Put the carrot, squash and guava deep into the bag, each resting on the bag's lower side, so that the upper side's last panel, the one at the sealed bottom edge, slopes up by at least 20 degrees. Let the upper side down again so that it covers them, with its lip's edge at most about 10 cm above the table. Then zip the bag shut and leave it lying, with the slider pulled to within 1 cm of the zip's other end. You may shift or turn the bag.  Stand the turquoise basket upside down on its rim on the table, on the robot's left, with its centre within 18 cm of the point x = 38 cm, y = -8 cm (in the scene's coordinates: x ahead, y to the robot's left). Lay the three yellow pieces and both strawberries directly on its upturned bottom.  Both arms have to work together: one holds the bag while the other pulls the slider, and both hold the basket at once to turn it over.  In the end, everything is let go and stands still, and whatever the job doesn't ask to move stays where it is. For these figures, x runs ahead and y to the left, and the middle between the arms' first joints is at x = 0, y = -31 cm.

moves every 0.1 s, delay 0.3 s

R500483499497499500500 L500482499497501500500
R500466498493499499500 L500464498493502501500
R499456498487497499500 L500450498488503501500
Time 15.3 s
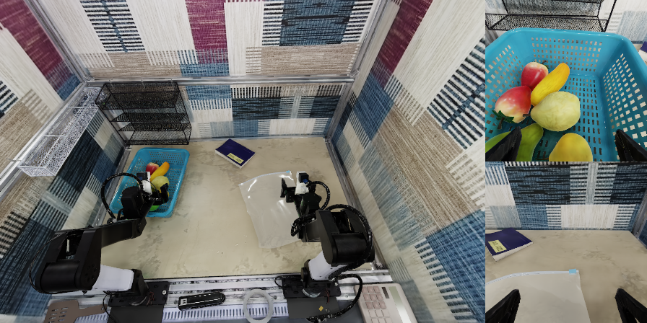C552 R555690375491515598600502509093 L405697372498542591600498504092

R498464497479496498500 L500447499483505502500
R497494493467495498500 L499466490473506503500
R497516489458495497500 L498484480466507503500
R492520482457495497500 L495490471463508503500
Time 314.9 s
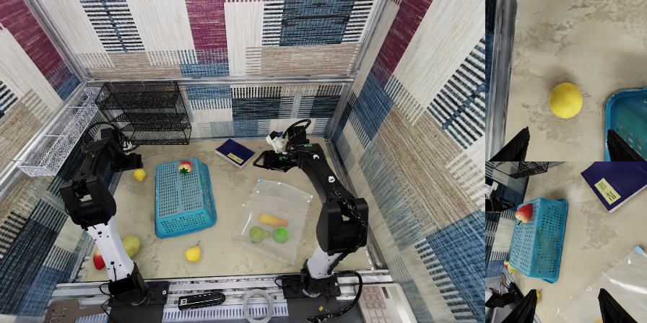C552 R517667377428563528569565532060 L373697394494595532598500520076

L496524504500493501500
L496526507501492501500
L496525509502493501500
L496526508502493501500
L497521507501494501500
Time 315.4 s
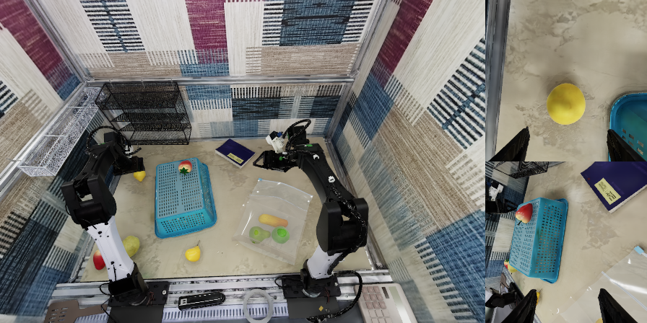C552 R517667377428563528569565532060 L373704394493595531597499523076

L498518507501495501500
L498514507501496502500
L498514506500497502500
L499515504
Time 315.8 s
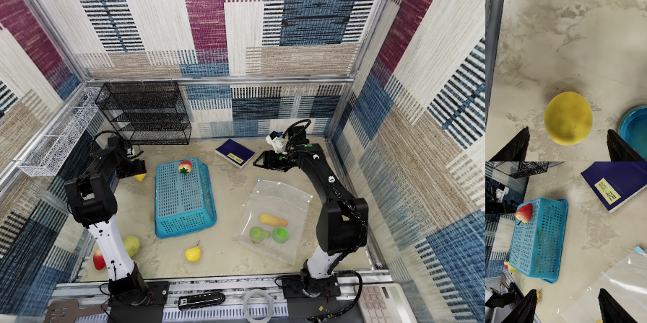C552 R517667377428563528569565532060 L372710395492595531596499526076

L499515503
L499514502
L499514502
L500514502
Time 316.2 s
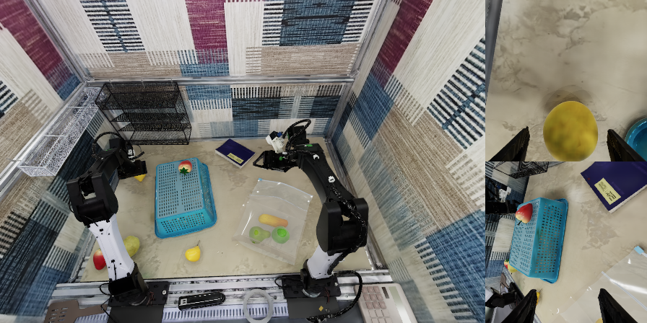C552 R517667377428563528569565532060 L371713397491594532596499528076

L500511502
L500508501
L500506501
L501505501
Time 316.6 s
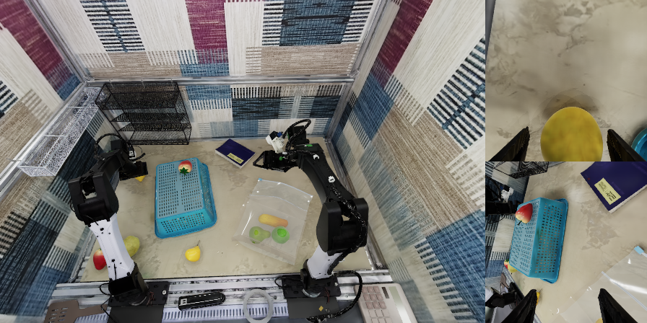C552 R517667377428563528569565532060 L371716397491594532596500528076

L501505500
L500505500
L500505499
L500503500
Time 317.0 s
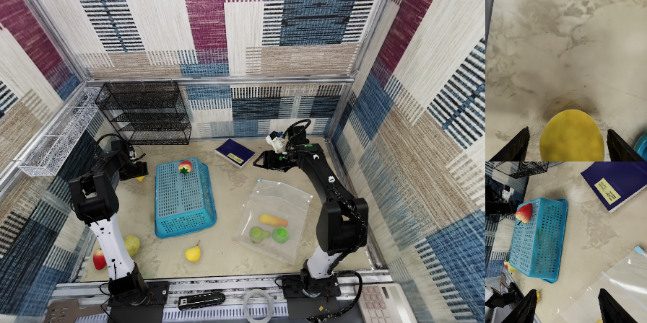C552 R517667377428563528569565532060 L371716398491594532596500528076

L501501500
hold
L502499501
hold
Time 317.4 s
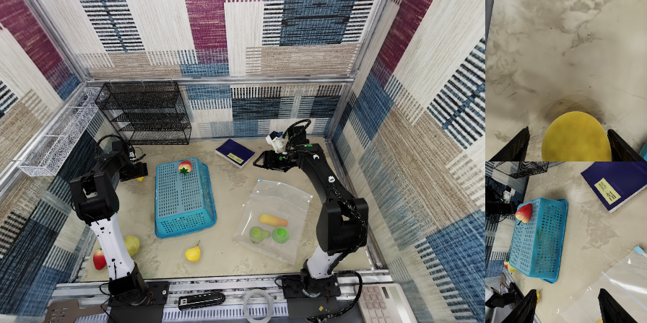C552 R517667377428563528569565532060 L370717397490594531595501530076

hold
hold
hold
L500499500501500500495
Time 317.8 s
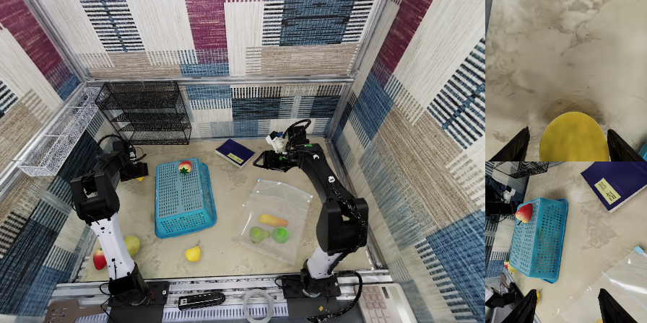C552 R517667377428563528569565532060 L371718397490594531595501530076

L500499500501500500495
L500500500500500500492
L500498500500500500492
L500497501501500500492
L500497501501500500492
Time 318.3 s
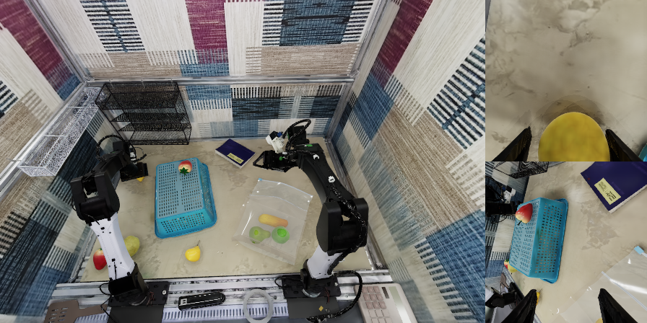C552 R517667377428563528569565532060 L371718397490594531595501530071

L500498501501500500492
L500498501500500500492
L500498500500500500492
L500498500500500500492
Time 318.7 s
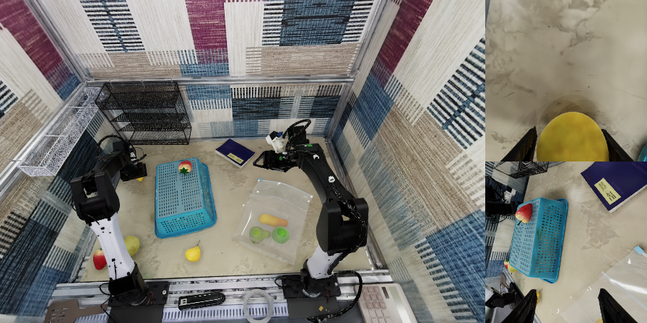C552 R517667377428563528569565532060 L371718397490594531595501530058

L500498500500500500492
L500498500500500500495
L500498500500500500495
L500476498500500500506
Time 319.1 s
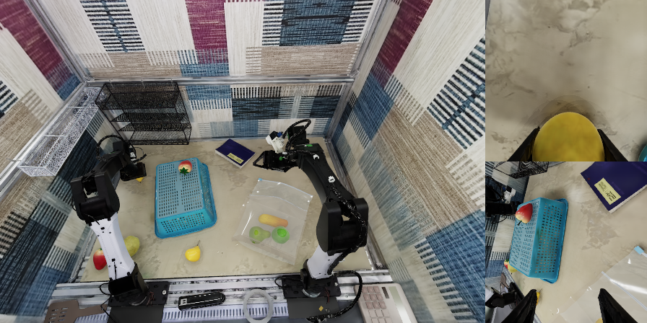C552 R517667377428563528569565532060 L371718397489594531595501530053

L501454495
L506433493501506500500
L511419491502512500500
L524418486502517500500
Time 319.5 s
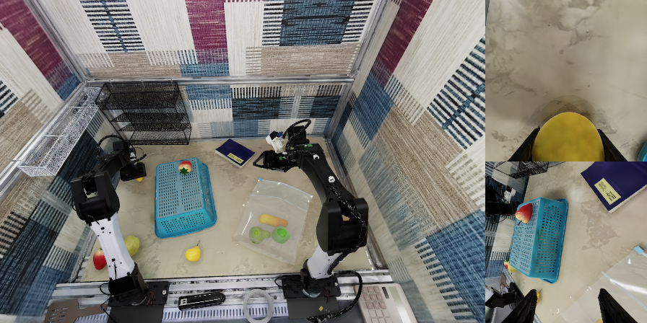C552 R517667377428563528569565532060 L371716397490595529595501530053

L537426482501521500500
L546447479499521499500
L549461480498520499500
L545469482498518499500
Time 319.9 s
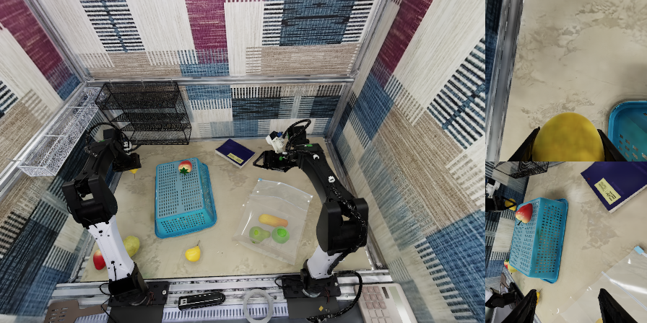C552 R517667377428563528569565532060 L373696396491594533597501523053

L542470484499516499500
L541468485500516500500
L541465486502515500500
L541464486503515500500
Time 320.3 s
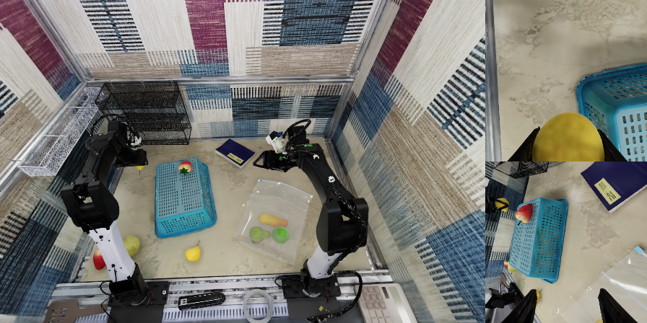C552 R517667377428563528569565532060 L388686392498595532600501505053

L542465485503515499500
L541467486503515499500
L538486489502516499500
L533503492502516499500
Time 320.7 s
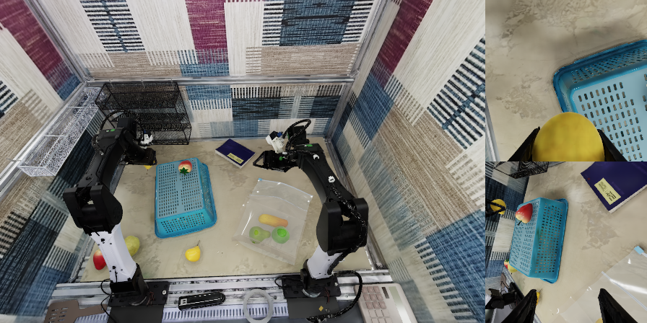C552 R517667377428563528569565532060 L401679388502595531600501491053

L527516493501515499500
L517522498502511499500
L510518504504507499500
L505511507506504499500
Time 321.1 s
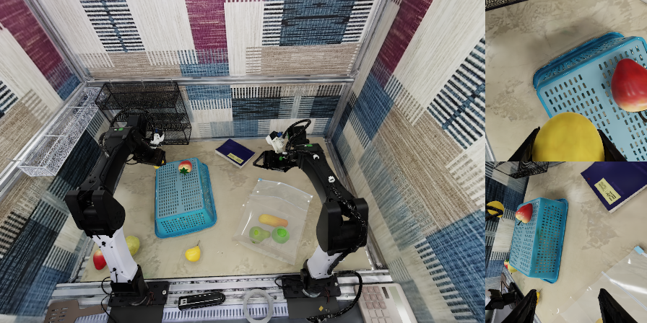C552 R517667377428563528569565532060 L413679384507595529597500475053

L504505508506503499500
L504502507506503499500
L504501506506503499500
L504502504505503499500
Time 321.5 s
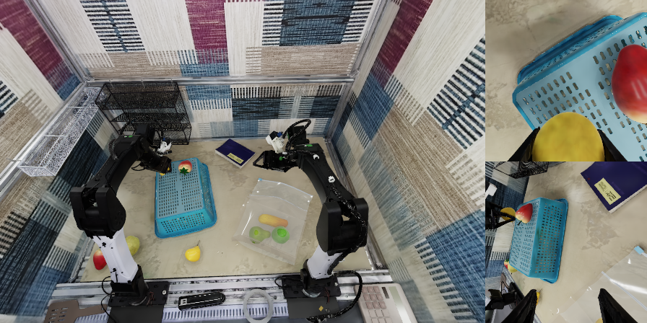C552 R517667377428563528569565532060 L415687384508596527596500472053

L504501503504503499500
L504499504504503499500
L504500503504503499500
L504499502503503499500
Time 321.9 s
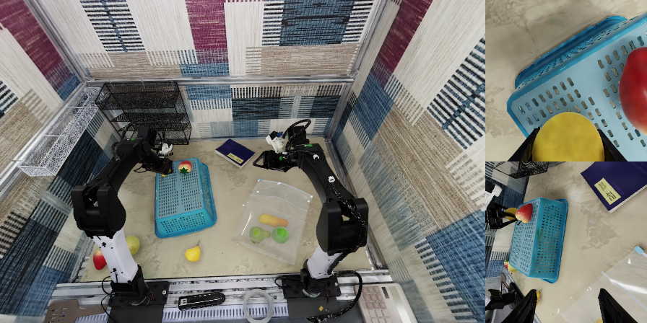C552 R517667377428563528569565532060 L415690385508596528596500472053

L504498500503503499500
L504496500503503499517
L504496500503503499517
L504495500502503499512
